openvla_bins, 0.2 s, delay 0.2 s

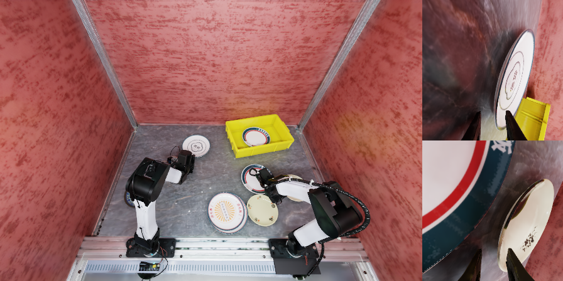R 367 272 903, 57 28 77, 70 -65 -28, 26. L -117 105 1030, 13 -26 96, 11 -96 -27, 28. Camera 889, 1 -64 -77

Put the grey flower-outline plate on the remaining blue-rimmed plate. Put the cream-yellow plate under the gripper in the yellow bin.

133 129 129 127 129 129 74 129 123 132 130 128 127 77
